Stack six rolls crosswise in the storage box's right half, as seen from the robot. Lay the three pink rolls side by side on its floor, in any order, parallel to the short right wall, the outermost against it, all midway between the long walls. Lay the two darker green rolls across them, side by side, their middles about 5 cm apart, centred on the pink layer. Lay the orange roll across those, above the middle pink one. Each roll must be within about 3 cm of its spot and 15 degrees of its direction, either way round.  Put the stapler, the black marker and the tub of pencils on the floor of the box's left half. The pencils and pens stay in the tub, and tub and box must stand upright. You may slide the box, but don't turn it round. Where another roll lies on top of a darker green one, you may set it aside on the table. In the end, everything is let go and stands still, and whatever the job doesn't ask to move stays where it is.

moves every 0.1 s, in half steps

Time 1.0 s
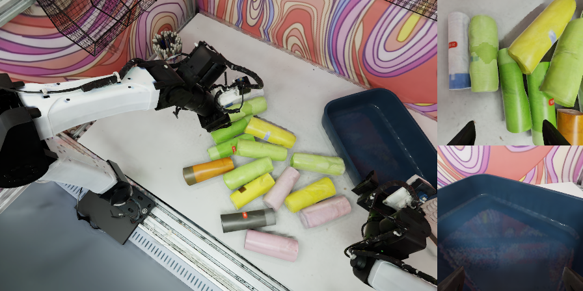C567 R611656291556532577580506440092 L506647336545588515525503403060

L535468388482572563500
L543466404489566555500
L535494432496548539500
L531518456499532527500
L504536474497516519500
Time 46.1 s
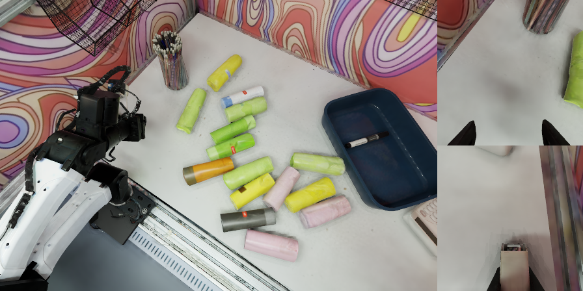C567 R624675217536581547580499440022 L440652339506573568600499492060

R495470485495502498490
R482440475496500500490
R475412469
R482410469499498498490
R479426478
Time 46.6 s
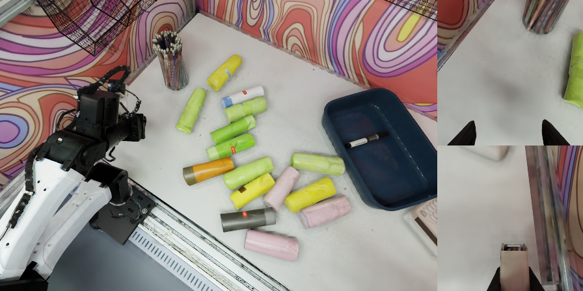C567 R622665212538582543578497438022 L440652339506573568600499492060

R477460493504494505490
R480476500506494504490
R491480504506496499490
R500476504505496496490
R506474504504498494490
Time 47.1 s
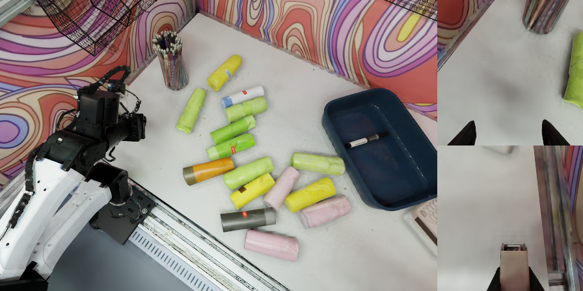C567 R619664211532584544579501439022 L440652339506573568600499492060

R508474503505498491490
R508476503505498491490
R505482502504498494490
R503490503
R502496504
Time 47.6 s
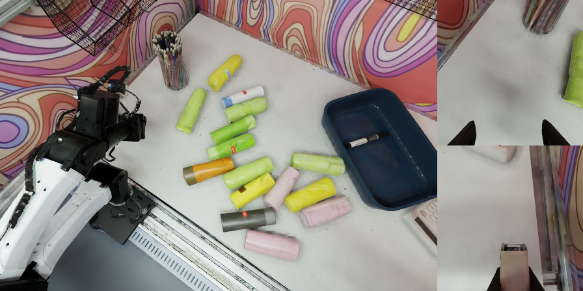C567 R620661211535582545580500439022 L440652339506573568600499492060

hold
hold
hold
R500490524499496498490
R500478548498492496490
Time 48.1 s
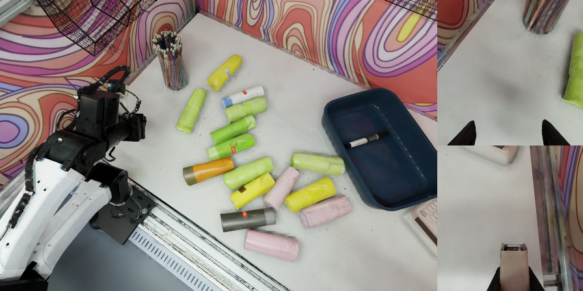C567 R620660213535582546581499441022 L440652339506573568600499492060

R507462595498488496490
R514456625499488498490
R527464639499494503490
R541474637498504505490
R550484637496510506490
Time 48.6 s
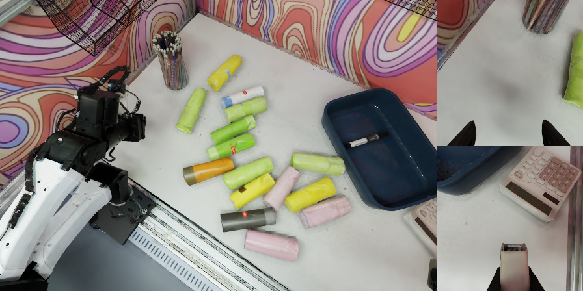C567 R620652242525581553590500457022 L440652339506573568600499492060

R556490639495510504490
R551490644496508500490
R548490647496506495490
R541494650498504495490
R535496653498502495490
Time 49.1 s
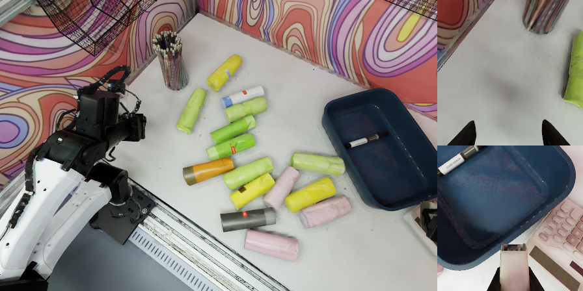C567 R624650274517583553593504464022 L440652339506573568600499492060

R526502652496504495490
R520506653494502496490
R511510653494502496490
R503514650494502496490
R495522647493504499490
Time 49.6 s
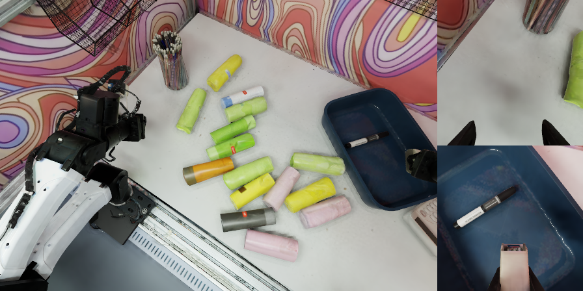C567 R625649307514583555596503471022 L440652339506573568600499492060

R491524646491502500490
R493528647490502498490
R494530645492502497490
R500544627496504495490
R506558611499504494490
